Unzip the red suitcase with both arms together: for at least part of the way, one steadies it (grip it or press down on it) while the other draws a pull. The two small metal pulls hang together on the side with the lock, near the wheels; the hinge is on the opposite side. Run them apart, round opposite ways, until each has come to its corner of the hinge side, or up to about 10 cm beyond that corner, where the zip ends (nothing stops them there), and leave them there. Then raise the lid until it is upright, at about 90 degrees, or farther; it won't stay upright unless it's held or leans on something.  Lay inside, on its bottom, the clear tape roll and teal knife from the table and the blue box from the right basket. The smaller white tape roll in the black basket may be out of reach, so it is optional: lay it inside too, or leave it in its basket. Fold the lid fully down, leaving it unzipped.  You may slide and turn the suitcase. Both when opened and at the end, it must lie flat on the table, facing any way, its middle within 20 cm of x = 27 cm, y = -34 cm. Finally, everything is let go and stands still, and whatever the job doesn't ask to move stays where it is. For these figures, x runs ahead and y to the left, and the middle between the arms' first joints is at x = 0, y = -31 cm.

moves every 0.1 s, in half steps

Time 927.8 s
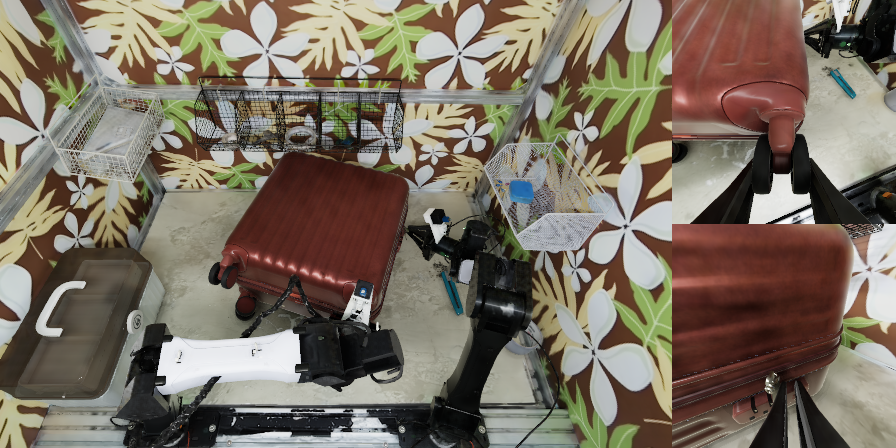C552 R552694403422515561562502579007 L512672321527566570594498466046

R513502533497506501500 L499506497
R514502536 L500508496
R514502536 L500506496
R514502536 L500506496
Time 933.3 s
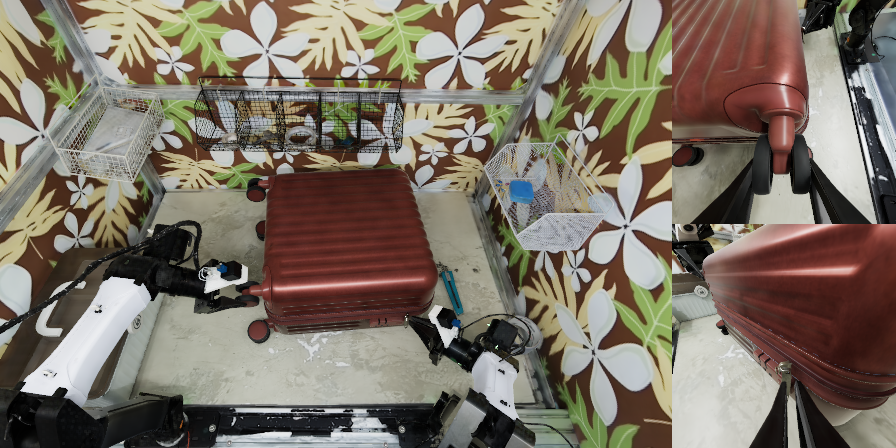C552 R546694333424520562563500578007 L447673337577564510504510401046

R457492450506490510500 L473502505512522512490
R465492458506492510500 L478502500512518512490
R468492465506492510500 L480502499514516513490
R471492468507492512500 L482502500514512513490
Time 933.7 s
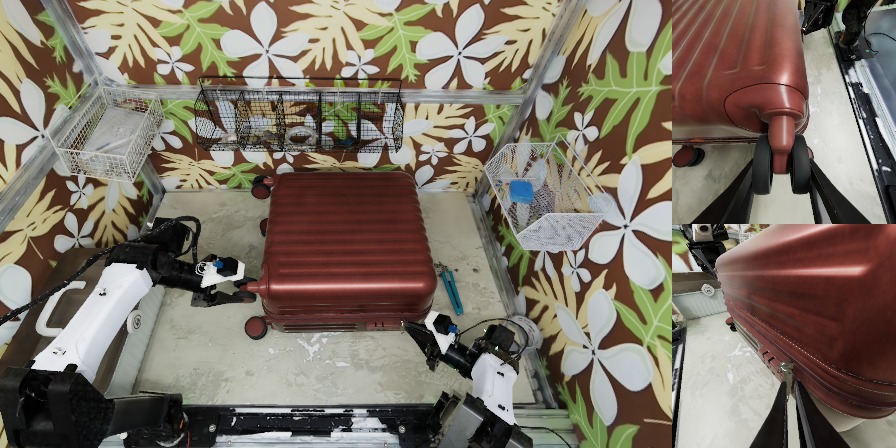C552 R543694330423521560561500579007 L445673339577563506498511401046

R473490469508494511500 L480502504512512512490
R473490469508494511500 L479502506512510512490
R475490473507496508500 L480502504512510512490
R476492475505496509500 L480502504512508512490
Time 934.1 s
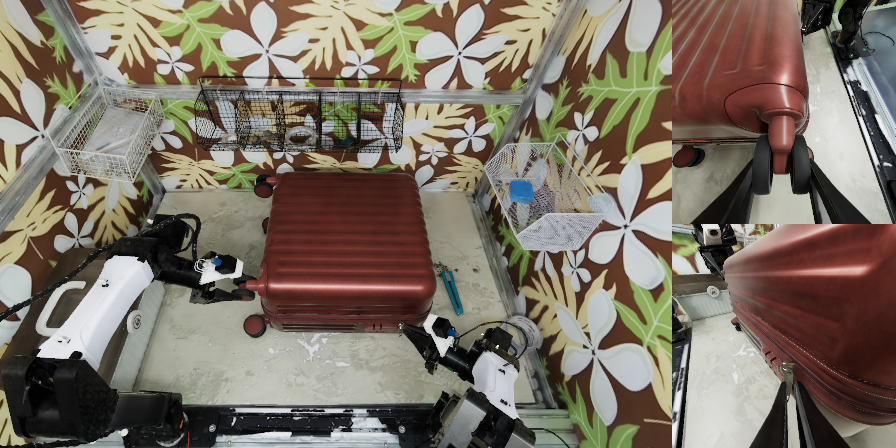C552 R542694328422520559560500580007 L444673341578563503495511401046

R476492475505496509500 L479502506511506514490
R478492476505496509500 L482502505511506514490
R479492479506496510500 L483502503514506513490
R481492480506498510500 L484502501514504513490
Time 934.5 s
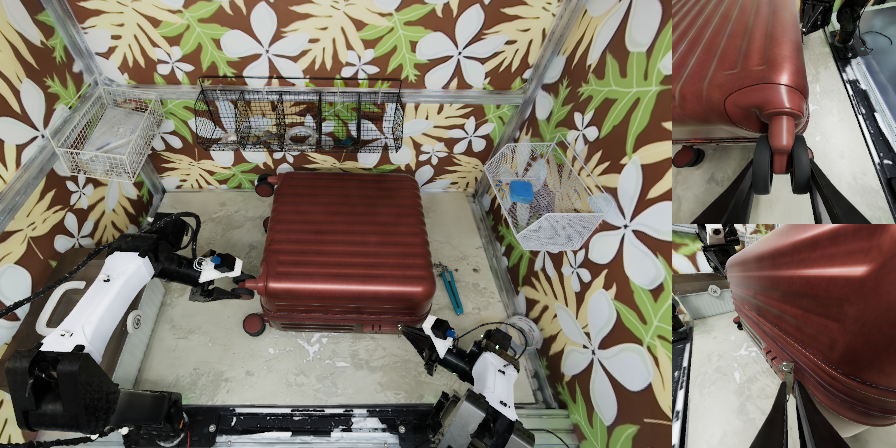C552 R541694327421520558560500580007 L444673341578563502494511401046

R482490482507498508500 L485502499511504514490
R482490482506498510500 L485502499511502514490
R482492482504498511500 L485502499511502514490
R485492486505498509500 L486502498509502513490
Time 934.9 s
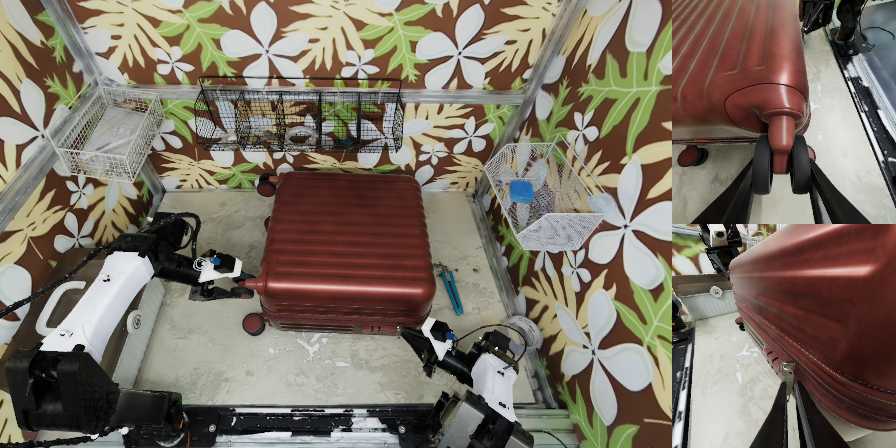C552 R540694326421518558559500581007 L444673342577563503492514401046

R489492490503498508500 L487502496506500512490
R492494494504500506500 L487502494502498510490
R496494498 L488502492500498509490
R497492501 L491502491498498508490
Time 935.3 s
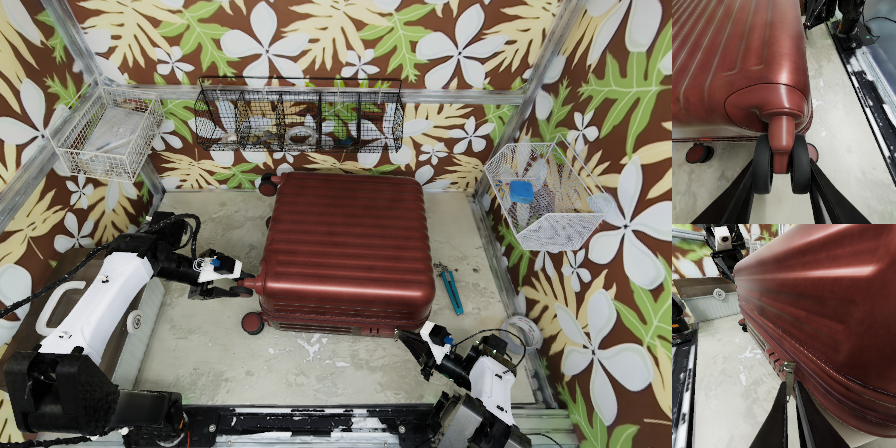C552 R539694325420516558559500581007 L443673343576565505491518402046

R501494503 L494500490497498505490
R502494505 L495500491496498505490
R504494506 L495500491
R504492506 L497500492
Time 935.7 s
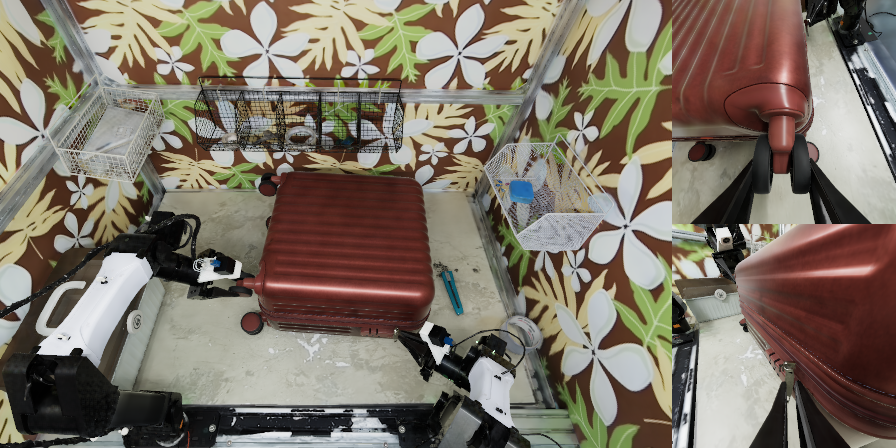C552 R539694324420516558559500581007 L443673343575566505491518402046

R504494506 L497500492
R504494506 L497500492
R506494505 L497500492
R506494505 L497500492
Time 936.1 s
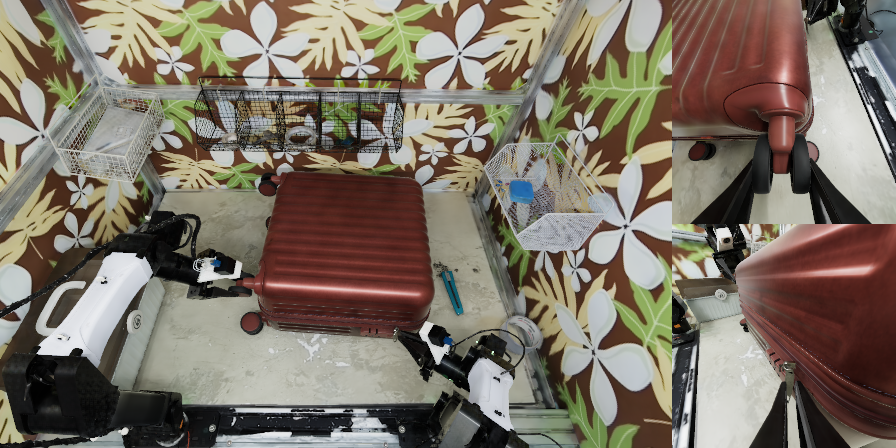C552 R538694324420516558558501581007 L442673343574567506491518402046

R506492505 L497500492
R505492504 L499500493
R505494504 L499500493
R505494504 L500500491
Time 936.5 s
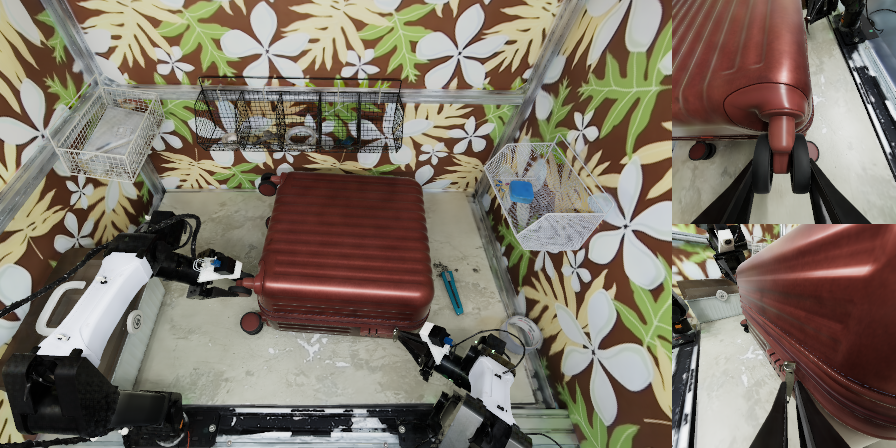C552 R538694324420516557558501581007 L442673343574567506491518402046

R507496499496502494500 L499500493
R512500494489502490500 L500500496498500499490
R533504496484510483500
R549506499482516478500 L499500497
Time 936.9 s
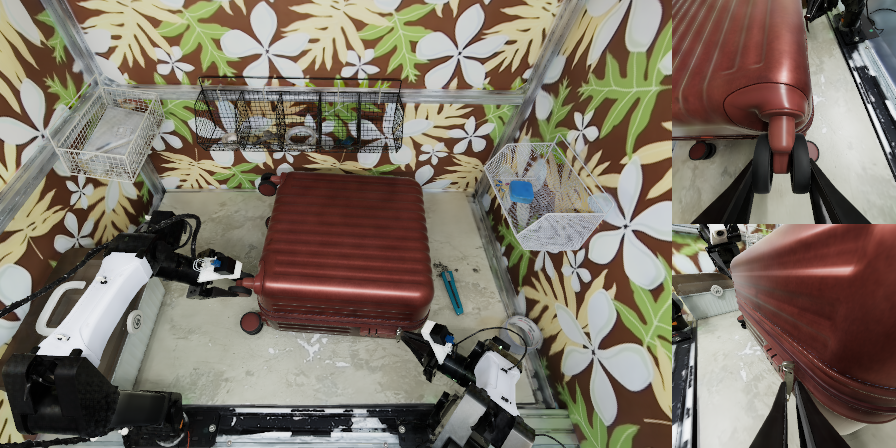C552 R542694324423522560561501579007 L442673343574567506491518402046

R567506513484520477500 L501500498
R575508525488520479500
R558508523491514487500
R557506539500508491500
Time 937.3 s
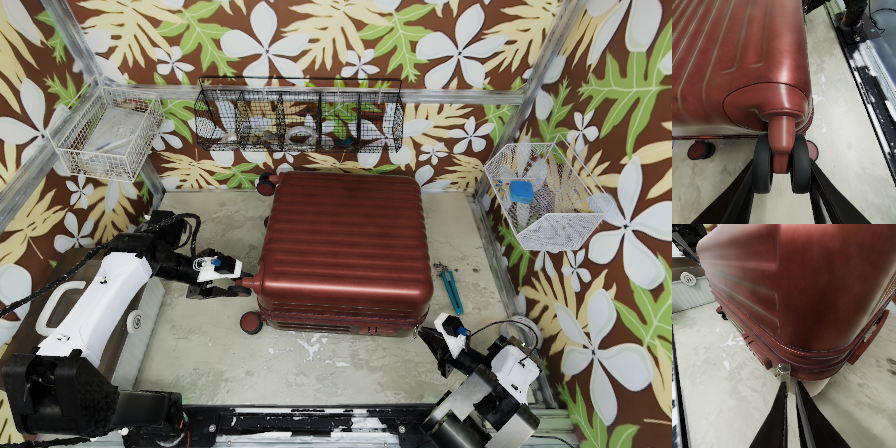C552 R552694328431532565569501572007 L442673343574568506492518402046

R557506552503504495500
R544506546504502495500 L504498497
R536504555509496500500 L504498497
R525506563513488506500 L504500497
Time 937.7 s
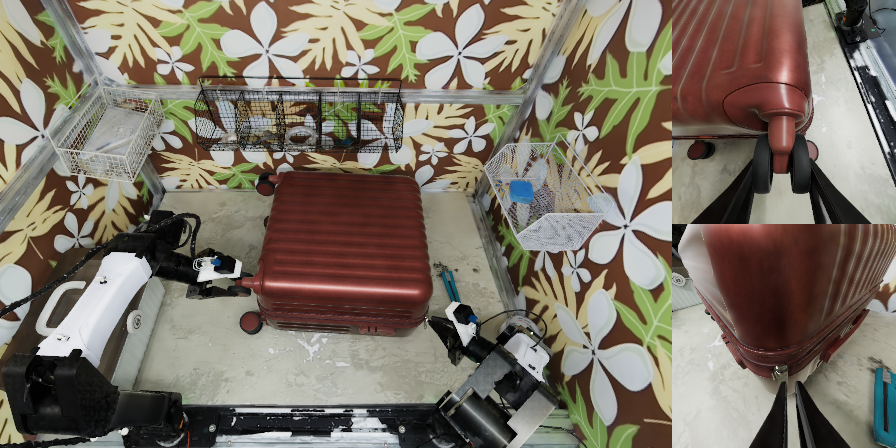C552 R559694335431531566569500572007 L442673343573568506492518402046

R520506583511482510500 L504498497
R512506590510478511500 L504500497
R504508569505482507500 L504500497
R502508570504484506500 L504498497
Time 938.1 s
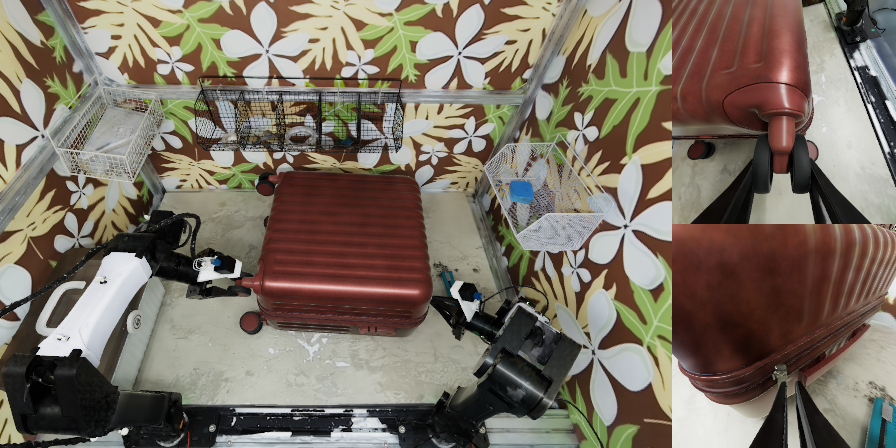C552 R561694348423524558560501580007 L442673343573568506492518402046

R501510572502486505500 L504498497
R501510572500488504500 L504498497
R504510580498490504500 L504500497
R505510582497490501500 L504500497
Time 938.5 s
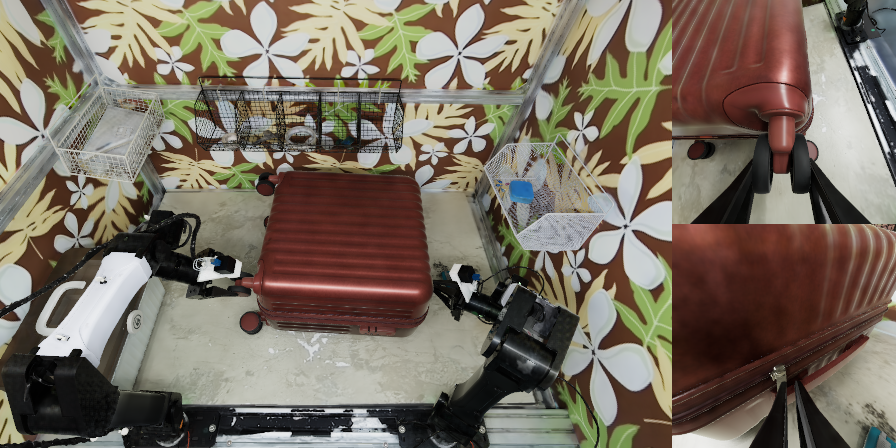C552 R561694360418521553554501584007 L442673343573568506492518402046

R506512583497492501500 L504498497
R507510588497494501500 L504500497
R505510587 L504498497
R506510585 L504500497
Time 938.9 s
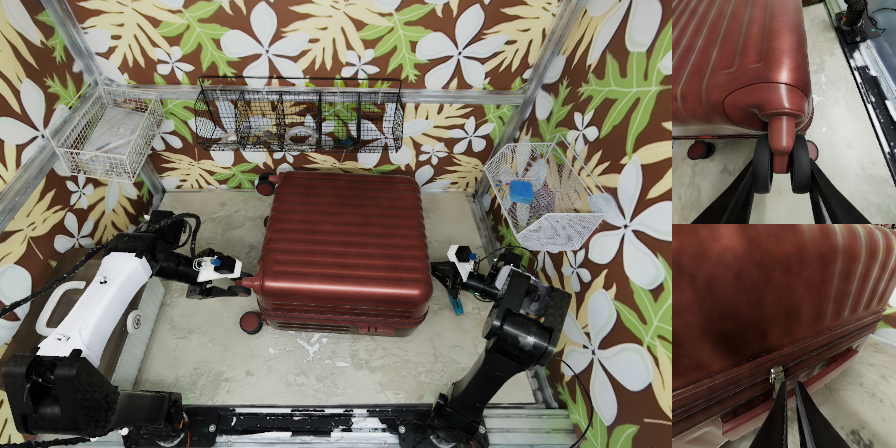C552 R562694373415520549550501586007 L442673343573568506492518402046

R507508590496502500500 L504498497
R507506595497502501500 L504498497
R507506588 L504500497
R506504589499504502500 L504500497
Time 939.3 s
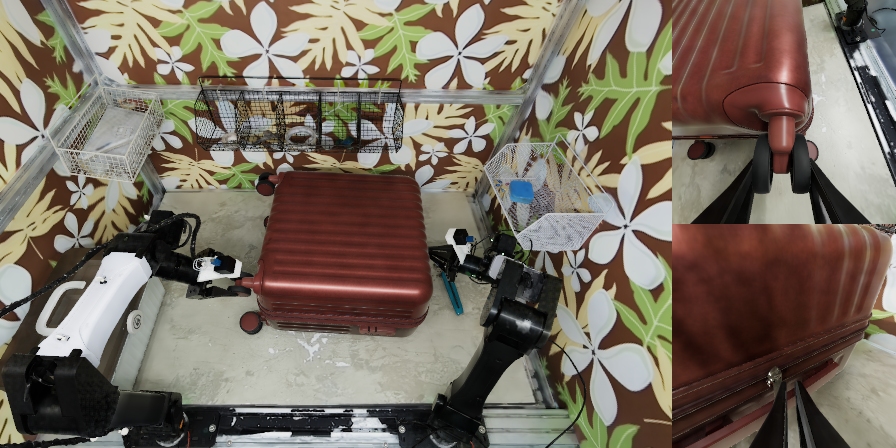C552 R563694385414518548549502587007 L442673343573568506492518402046

R506504594499504502500 L504500497
R504504589501504503500 L504498497
R504504593 L504498497
R502504597499506502500 L504498497
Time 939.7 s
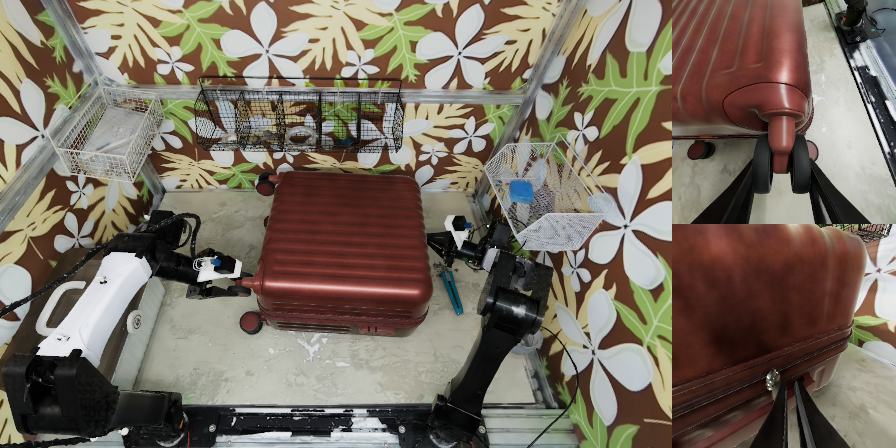C552 R563694397413513547548502588007 L442673343573568506492518402046

R501504589499506502500 L504498497
R500506596499506502500 L504500497
R499508599496506503500 L504500497
R498508583496508500500 L504498497
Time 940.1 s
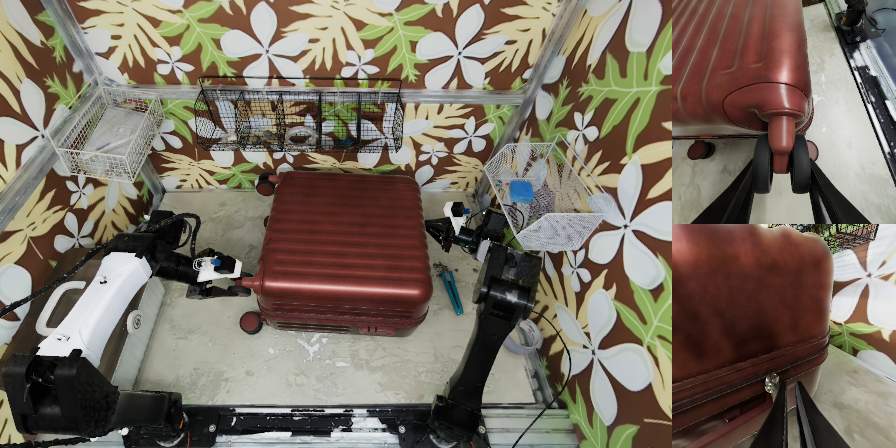C552 R564694410411509545545502589007 L442673343573568506492518402046

R495512580496506500500 L504498497
R494516581495504502500 L504500497
R487518591495500502500 L504498497
R483522590493500501500 L504498497
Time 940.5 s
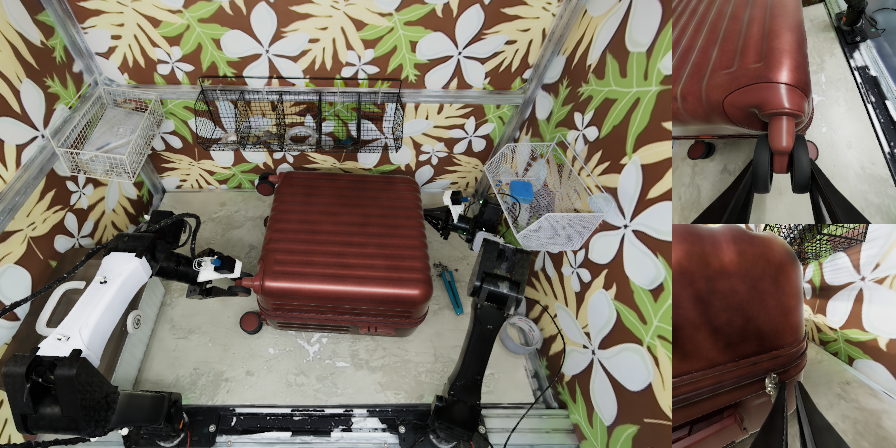C552 R564694420409506540540502592007 L442673343573568506492518402046

R470520585492502498500 L504498497
R461520581490504497500 L504498497
R462520564488506497500 L504500497
R458516555492506498500 L504500497
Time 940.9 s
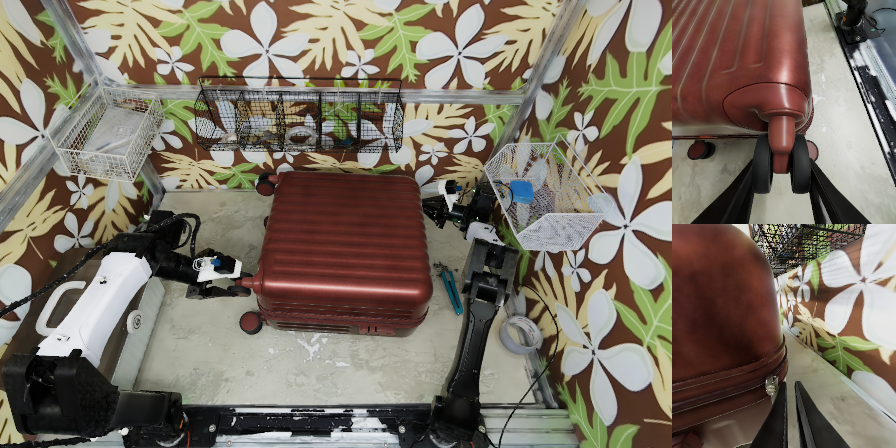C552 R561694429406504535535502594007 L442673343573568506492518402046

R458514551495506497500 L504498497
R456512550496504498500 L505498498
R455512547 L505498498
R458512540498506499500 L505498498
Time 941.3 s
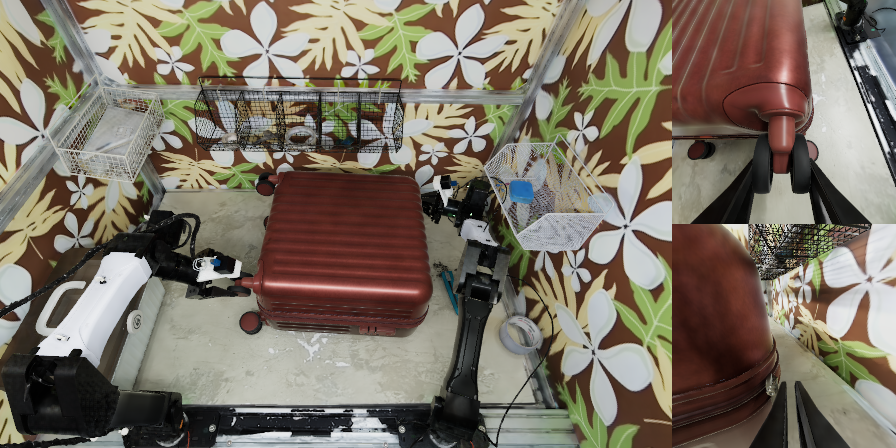C552 R558694433405504532532502595007 L442673343573568506492518402046

R461512534498508499500 L504500497
R459514534500508500500
R460514532500510500500
R460516532500510500500
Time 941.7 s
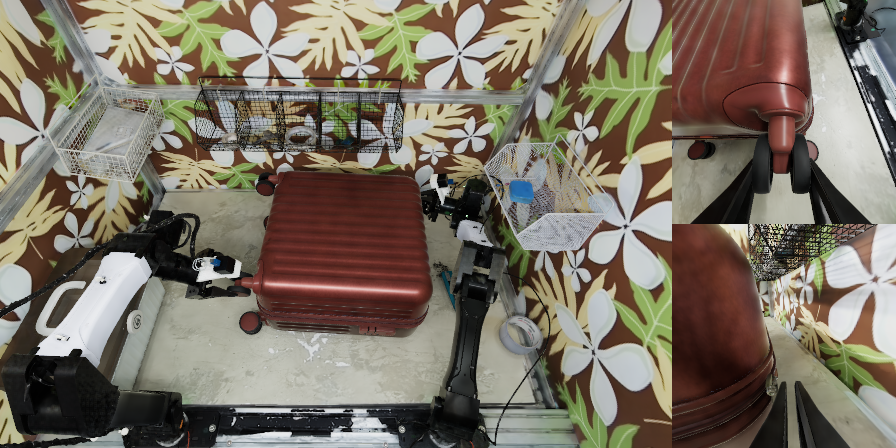C552 R556694434405503530530501595007 L441673343573568506492518402046

R458518531499510502500
R461518530497510501500
R466518528497512501500
R470518525497512501500
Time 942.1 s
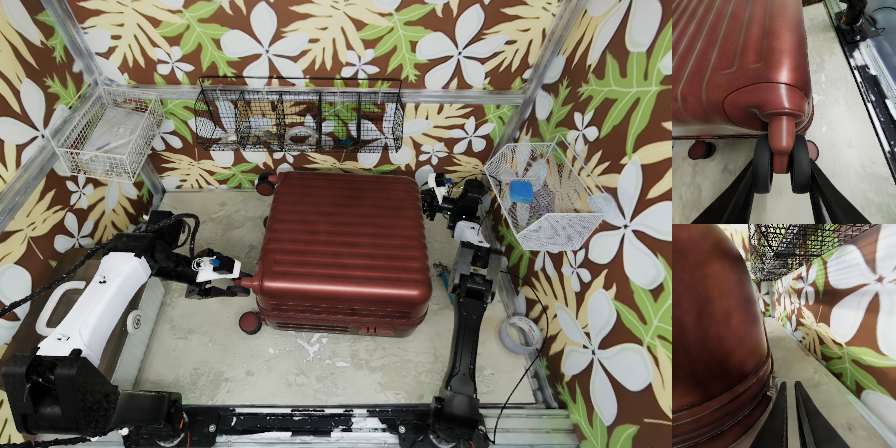C552 R555694435404502529529501596007 L441673343573568506492518402046

R471518524497512501500
R473518525497512501500
R473518525497512501500
R475518524497512501500
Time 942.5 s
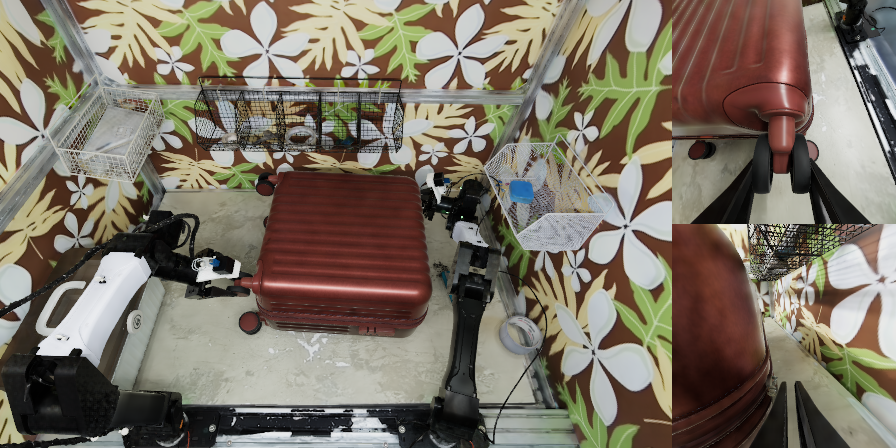C552 R553694435404502530530501596007 L441673343573568506492518402046

R481518522497512501500
R490518515496510500500
R501516512496510500500
R510516507496508500500
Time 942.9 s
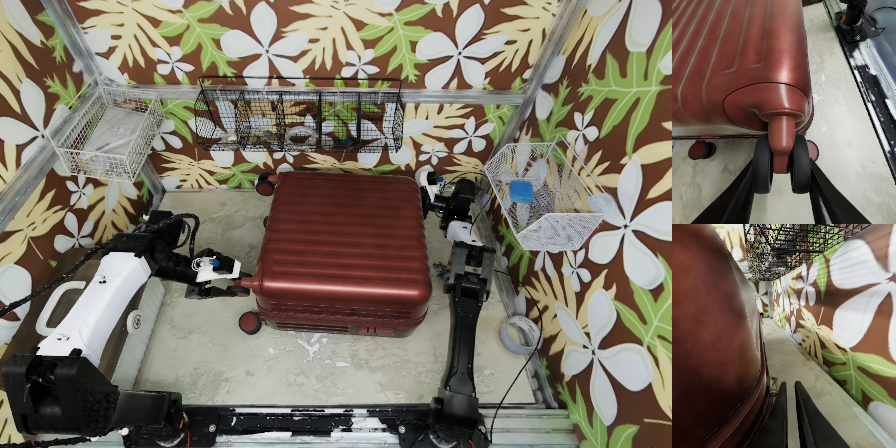C552 R549694437405502530530501595007 L441673343573568506492518402046

R514518507496508500500
R514516507496508500500
R513516506496508500500
R513516506496508500500
R513516506497508501500
R513516506497506501500
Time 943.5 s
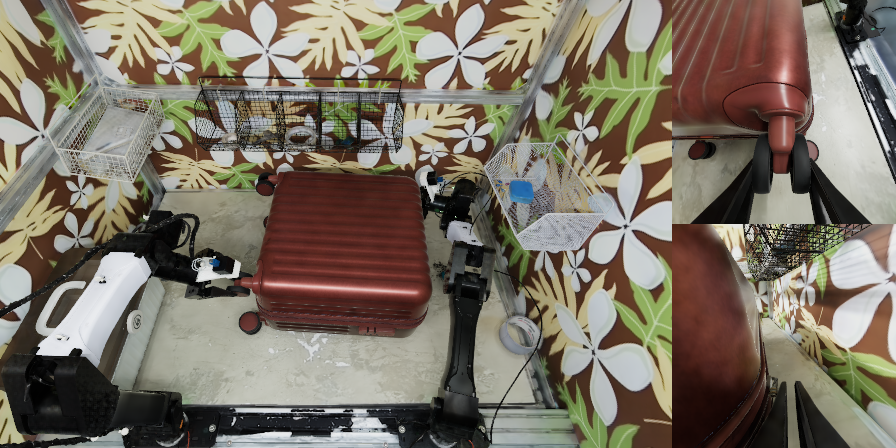C552 R549694437405502530530500595007 L441673343573568506492518402046

R513516506496506500500
R513516506496506500500
R513516506496506500500
R513514506497506501500
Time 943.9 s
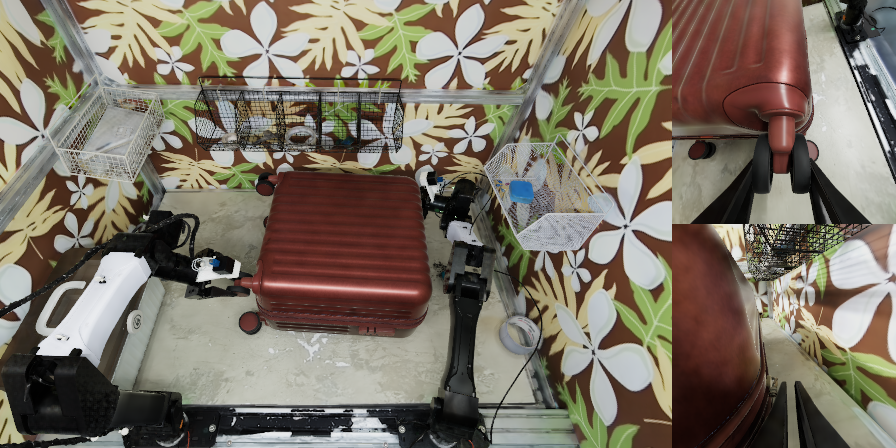C552 R549694437405502531531500595007 L441673343573568506492518402046

R513514506497506501500
R507506503496506500500
R500498500496506500500
R500498500496506500525
R502498501497504501525
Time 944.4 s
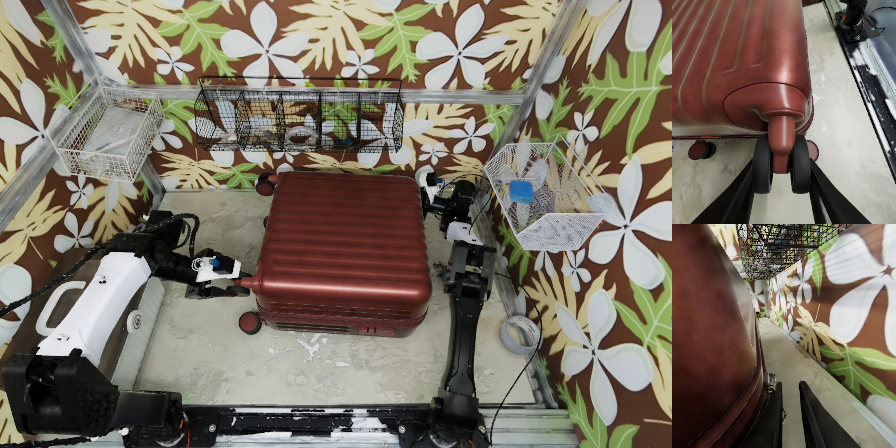C552 R550697437406503535535505593023 L441673343573568506492518402046

R501490498500500500516
R497470492510492498500
R496464489512490499500
R496462489514490498500
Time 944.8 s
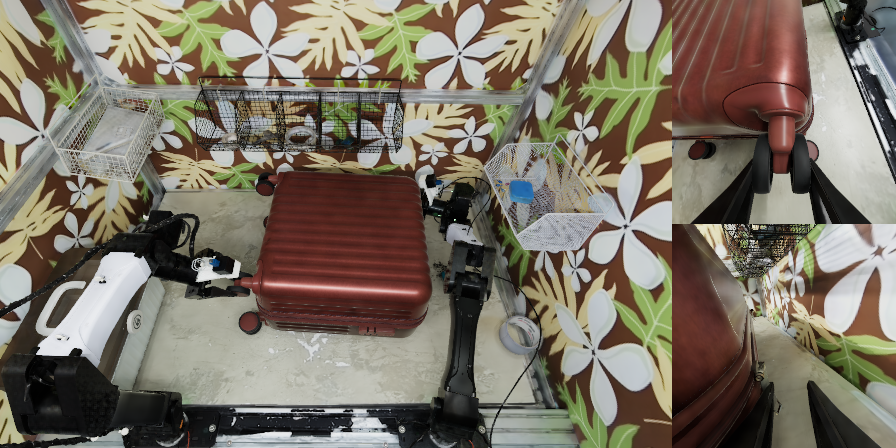C552 R550699438407504537537508592031 L441673343573568506492518402046

R496460489514492498500 L503500499502500501490
R497462488514492498500 L502500496
R498464481514492498500 L502500492503498499490
R497466474512492499500 L501500485
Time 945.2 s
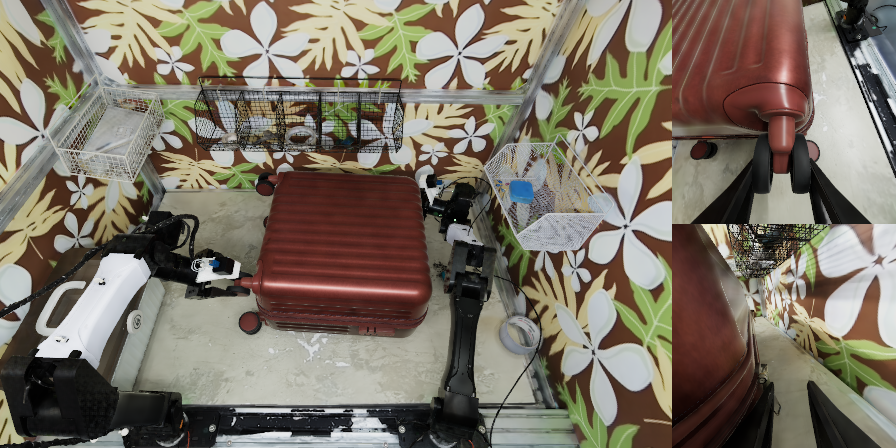C552 R550698438407503537537505593031 L441673343574567508492520402046

R498466463512492499500 L501500474
R496462454512490499500 L500500462498496499490
R492458443512486497500 L500500449498496499490
R488454434514482498500 L500502436496494498490
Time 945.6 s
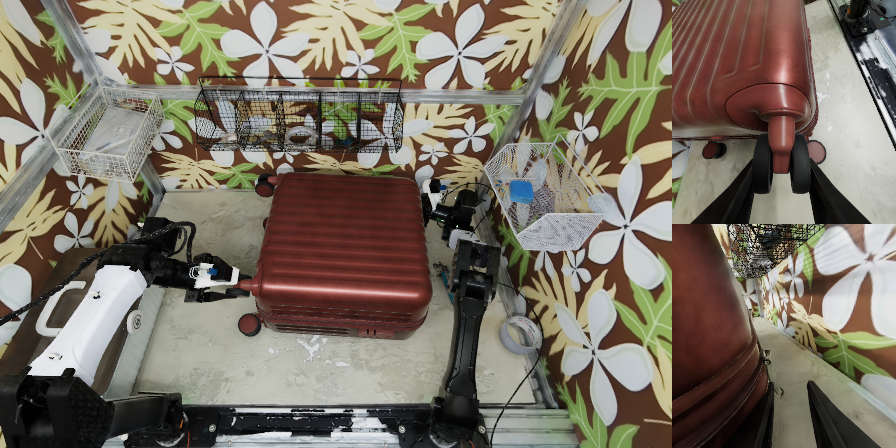C552 R553699434409503540541506591031 L441673341574566513492528404046

R483452430514482498500 L500502427496494498490
R481452429516482499500 L500502422496494500490
R479452430514484498500 L500502422496494500490
R476454431514486498500 L501502425496494500490
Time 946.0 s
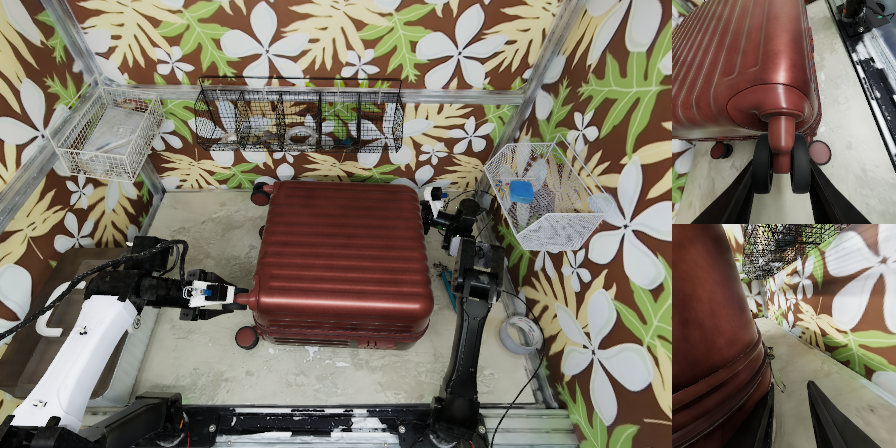C552 R552699426408501540540506592031 L441673332574565518494534406046

R476454431512486497500 L501502425496496500490
R474456430512484497500 L501502425496496500490
R473458431511484496500 L501502425496496500490
R472460429512482494500 L501502425496496500490
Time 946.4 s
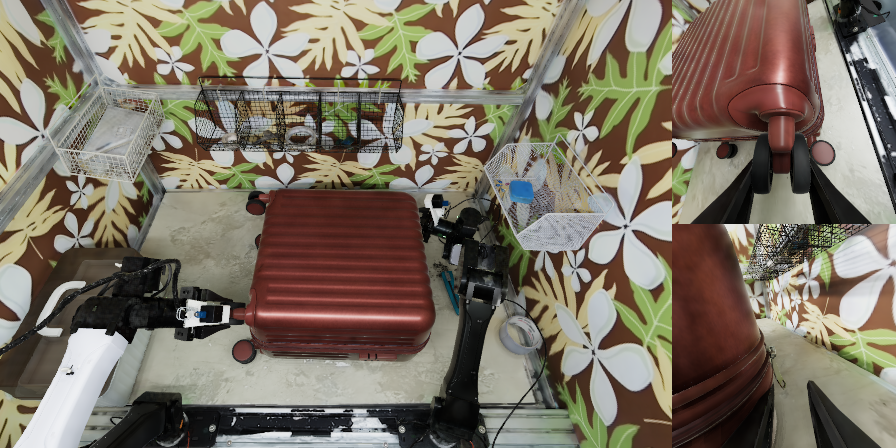C552 R551698419409501541541506591031 L440673324574564523496538408046

R470460428512482494500 L501504425493496501490
R471462431513482495500 L502504428491496500490
R473464445512482497500 L501504443488498501490
R472466447511484496500 L501504447488498501490
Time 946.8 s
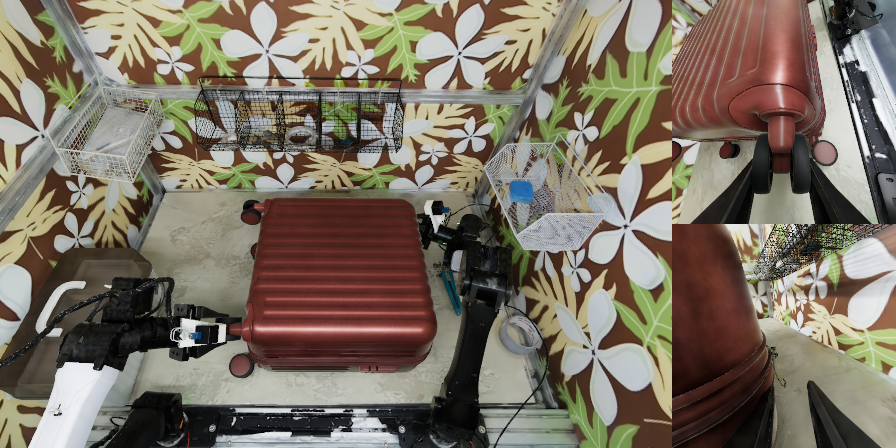C552 R550698413408501540540506591031 L440673316573563525497540408046

R474466448511484496500 L502500450491500500490
R475468446509486495500 L502500450493500501490
R474468452509482495500 L503500457493500501490
R475470455509482495500 L503498461494500499490
